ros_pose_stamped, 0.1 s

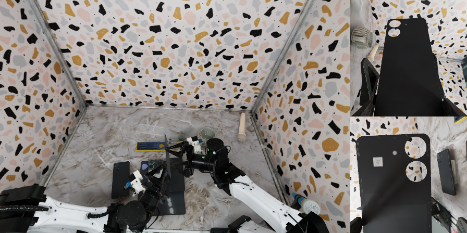R 236 -41 224, 26 94 -24, -13 -21 -97, 104. L 167 -19 239, 89 -45 1, 9 20 98, 78. Camera -99 -40 831, 68 -1 -74, 1 -100 3
right_pose: {position: {x: 0.2361, y: -0.0405, z: 0.2237}, orientation: {x: -0.775, y: 0.133, z: -0.063, w: 0.615}}
right_gripper: {position: 0.1045}
left_pose: {position: {x: 0.1672, y: -0.0194, z: 0.2390}, orientation: {x: 0.555, y: 0.431, z: 0.306, w: 0.642}}
left_gripper: {position: 0.0778}

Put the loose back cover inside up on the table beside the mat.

right_pose: {position: {x: 0.2351, y: -0.0394, z: 0.2333}, orientation: {x: -0.769, y: 0.124, z: -0.072, w: 0.623}}
right_gripper: {position: 0.1048}
left_pose: {position: {x: 0.1633, y: -0.0253, z: 0.2399}, orientation: {x: 0.565, y: 0.417, z: 0.299, w: 0.647}}
left_gripper: {position: 0.0669}
